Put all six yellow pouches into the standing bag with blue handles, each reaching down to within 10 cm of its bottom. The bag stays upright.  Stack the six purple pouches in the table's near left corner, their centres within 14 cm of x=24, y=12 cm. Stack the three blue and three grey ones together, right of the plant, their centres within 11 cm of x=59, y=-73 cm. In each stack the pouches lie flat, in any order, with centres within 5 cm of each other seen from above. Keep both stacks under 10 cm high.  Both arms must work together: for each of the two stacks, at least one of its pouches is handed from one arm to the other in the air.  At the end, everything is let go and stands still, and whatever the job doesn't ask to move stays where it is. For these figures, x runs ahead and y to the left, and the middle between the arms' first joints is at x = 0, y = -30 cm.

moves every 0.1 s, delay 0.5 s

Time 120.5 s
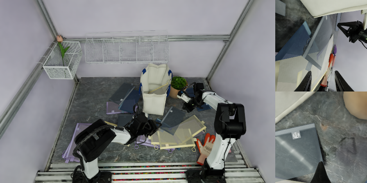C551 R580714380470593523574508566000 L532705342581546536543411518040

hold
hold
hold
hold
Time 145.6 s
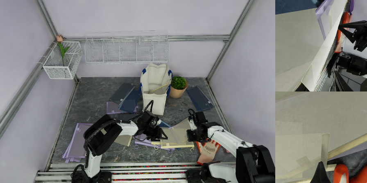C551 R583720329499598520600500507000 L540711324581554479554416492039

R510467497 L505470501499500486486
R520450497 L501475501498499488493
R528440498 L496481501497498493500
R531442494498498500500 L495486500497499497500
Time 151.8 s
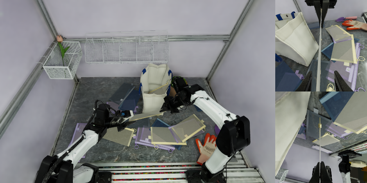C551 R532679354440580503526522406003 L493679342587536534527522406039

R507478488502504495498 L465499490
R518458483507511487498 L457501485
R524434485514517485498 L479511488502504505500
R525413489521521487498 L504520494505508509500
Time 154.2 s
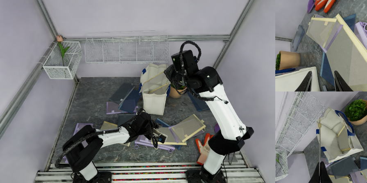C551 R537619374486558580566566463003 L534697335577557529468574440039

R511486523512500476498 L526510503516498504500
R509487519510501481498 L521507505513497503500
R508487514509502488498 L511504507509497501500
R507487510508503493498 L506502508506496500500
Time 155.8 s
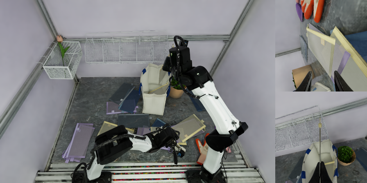C551 R541612390503537593597522488003 L559707330571554544453584473039

R500502498
R500502499
hold
R501499498
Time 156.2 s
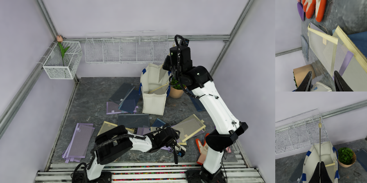C551 R541611390504535594596523487003 L559707331572553545454584473039

R501499498
hold
hold
R500499498
R501498498
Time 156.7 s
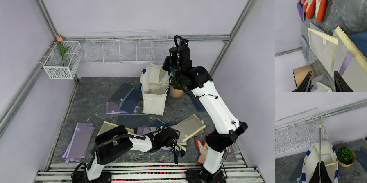C551 R541611390504536593597523487003 L559707330572553545454584473039

R501499498
R501498499
R501498499
R500497499
R500497499
R500497499
R498506501499499501498
R495516503498499501498
R490537506495498501498
R484552510494498502498
R481560514493498503498
R480558516495498505498
R481554518496498506498
R481554519496498506498
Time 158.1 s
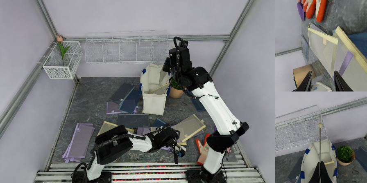C551 R542615390504538592597521487003 L559707330572553545454584472039

R480553523496498506498
R480559528495498505498
R482562533494498504498
R484564534493498503498
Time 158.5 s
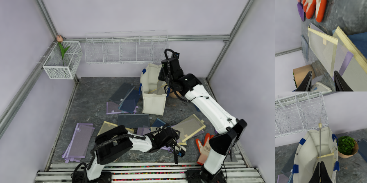C551 R538635392503548587597518486003 L559707330572553545454584472039

R487550531495498502498
R490536527497499502498
R492522519
R494514513
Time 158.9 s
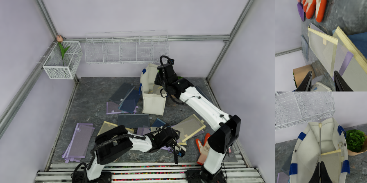C551 R534649396499552585597521488003 L559707330572553545454584472039

R496511510500500501524
R496510509500500500524
R496510509499500500517
R496511508
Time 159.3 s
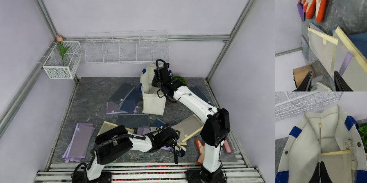C551 R532662403497557582597522487003 L559707330572553545454584472039

R497511506
R499510503
R499502496
R500495491
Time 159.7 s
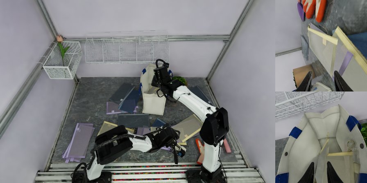C551 R531662404497557582596523488025 L559707330572554545454584472039

R501482475
R503470460
R530468456495496496475
R557468459491491493475
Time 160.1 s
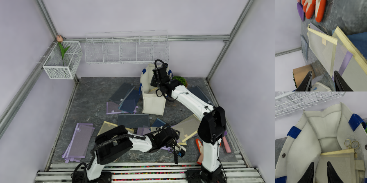C551 R530665406497558582597523487025 L559707330572554545454584472039

R579482464486488489491
R588500465482485486500
R576523460477480485500
R564538455474475485500
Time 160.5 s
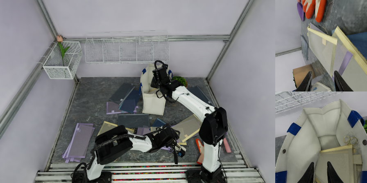C551 R530663401496559581597522488017 L559707330572554545454584472039

R553550454472473486500
R548556453472472488500
R543560454473473490500
R540562455474473492500
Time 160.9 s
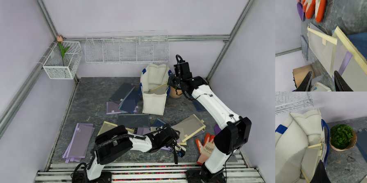C551 R556655395497566575598515491000 L559707330572554545454584472039

R536565456474473494500
R534570458474474495500
R533574457473474497500
R532574456473474498500
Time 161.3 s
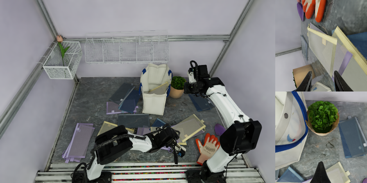C551 R578669386495584555600501507000 L559707330572554545454584472039

R529565458476476499500
R525557459479477500500
R517543464483481501500
R512532469486484501500
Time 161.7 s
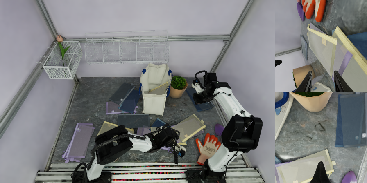C551 R594688376493594532597498526000 L559707330572554545454584472039

R504518477490489501500
R499510481492492501500
R496506482493495502500
R495505482493496502500
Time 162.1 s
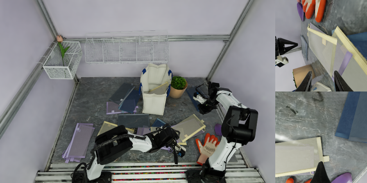C551 R606709367492599510590503542000 L559707330572554545454584472039

R495505482493497502500
R495505482493498502500
R495504484494499502500
R496502487495499502500
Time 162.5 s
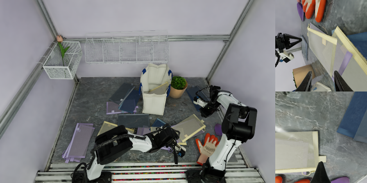C551 R609714365492600505586505550000 L559707330572554545454584472039

R497500492497500501500
R498499496
hold
hold
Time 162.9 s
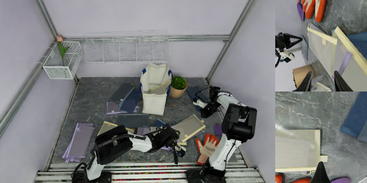C551 R609714363491600502585506552000 L559707330572554545454584472039

hold
hold
hold
hold
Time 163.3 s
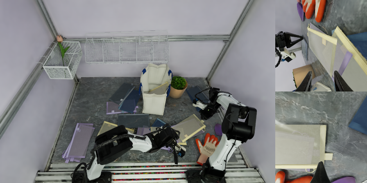C551 R608715360490599498585509553000 L559707330572554545454584472039

R500499502
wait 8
R496508503498498500500
R492517505496497501500
R494519505495497501500
R495520504495498501500
R498512503497499501500
R500506504
R500504504
R500504504
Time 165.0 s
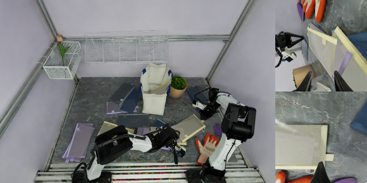C551 R607717360490599496584511553000 L559707330572554545454584472039

R499505503
R499506502
R499506501
R499505501
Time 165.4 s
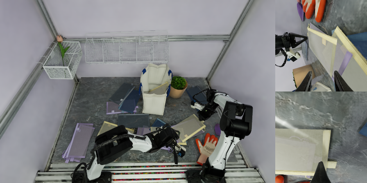C551 R607720360489599494584513553000 L559707330572554545454584472039

R499506501498499500500
R499509500
R498511499
R498510498
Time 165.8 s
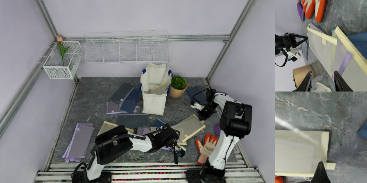C551 R607721361489599493584513553000 L559707330572554545454584472039

R498507498
R498507498
R498507497
R498507497
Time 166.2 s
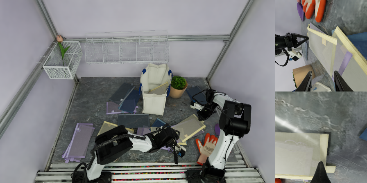C551 R607722361489599492584514553000 L559707330572554545454584472039

R498507497
R497507497
R498507497
R498507497
R500498499
R502490501
R501477501
R501465501
R501470498
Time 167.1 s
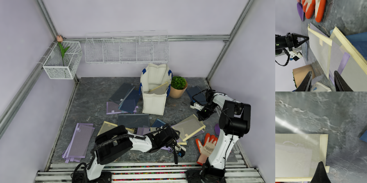C551 R607723361489599492584514553000 L559707330572554545454584472039

R500478495
R500484493
R500486495
R501486498
R501486499
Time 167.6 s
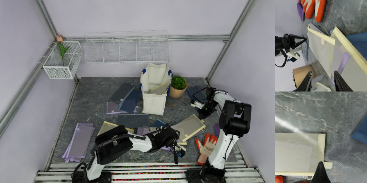C551 R607719363489599493584514553000 L559707330572554545454584472039

R501486500
R502488501
R502493501
R501498500
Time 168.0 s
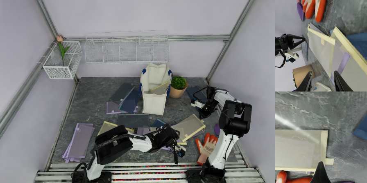C551 R607717362488599490584516552000 L559707330572554545454584472039

hold
R501502500
R501502500
R500502500
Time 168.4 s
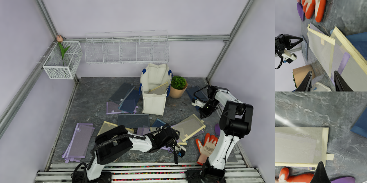C551 R607714362488599491584515553000 L559707330572554545454584472039

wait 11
R502515501496501502500
R503528501492501502500
R502529501492501502500
R501524499493501502500
R501511500497501501500
R501504502
R501503502
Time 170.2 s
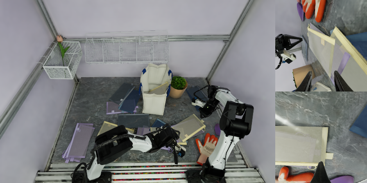C551 R607715362489599490583515553000 L559707330572554545454584472039

R501503501
R501503501
R501504501
R501505500498501501500
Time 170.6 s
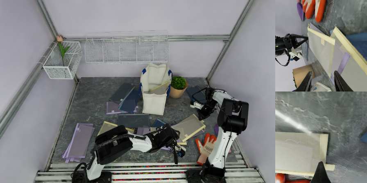C551 R607721362487598484583519552000 L559707330572554545454584472039

R500505499
R500506498498500501500
R499507498497500501500
R498508498
R498511497
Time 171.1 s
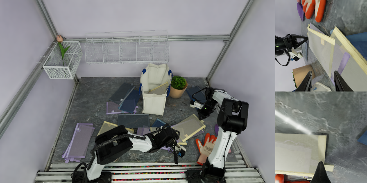C551 R607722362487598484583519552000 L559707330572554545454584472039

R498510497
R498510497
R498510497
R498510497
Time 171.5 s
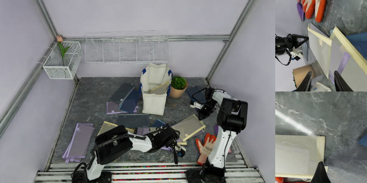C551 R608723362487598483583520552000 L559707330572554545454584472039

R498510497
R498510497
R498510497
R498510497
R498510497 L501504504501501498500
R498510497 L503508508502501496500
R498510497 L504512511504501494500
R498510497 L504514513505501493500
R498510497 L502507513504501493500
R498510497 L502497511504501494500
R498510497 L502491508503500495500
R498510497 L502493506502500496500
